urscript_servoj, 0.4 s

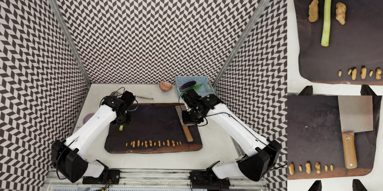R joints 29 84 83 -78 5 27, 255 -179 203, 19 0 -98, 3 -100 1, 40. L joints -30 81 79 -78 -7 -32, 245 193 195, 19 4 -98, 5 -100 -3, 60. Camera -101 74 865, 63 0 -77, 1 -100 1
servoj([0.5120, 1.4690, 1.4482, -1.3673, 0.0957, 0.4637]) # right
rq_move(146) # right
servoj([-0.5220, 1.4213, 1.3728, -1.3645, -0.1281, -0.5514]) # left
rq_move(95) # left

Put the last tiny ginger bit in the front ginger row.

servoj([0.5120, 1.4690, 1.4482, -1.3662, 0.0957, 0.4637]) # right
rq_move(149) # right
servoj([-0.5203, 1.4174, 1.3999, -1.3731, -0.1032, -0.5444]) # left
rq_move(94) # left
